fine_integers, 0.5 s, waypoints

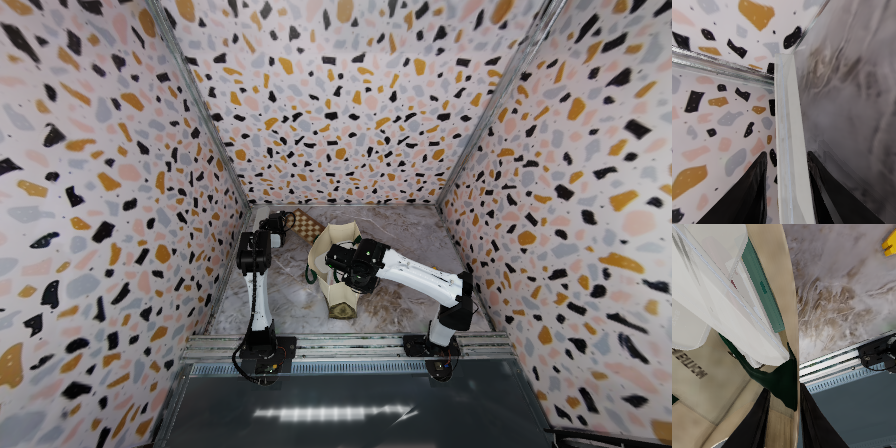R 155 -22 215, 17 -5 -98, -42 -91 -3, 30. L 567 432 42, 68 64 -37, -2 -48 -87, 38. Camera -131 66 885, 64 -2 -77, -1 -100 1
15508,-2218,21451,30484,-6720,2717,2971,56711,43241,4192,-19727,4765,-7535,3797

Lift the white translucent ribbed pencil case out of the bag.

17721,-1936,27761,33707,-9970,2564,3758,51330,38455,8436,-19931,4773,-7664,3815
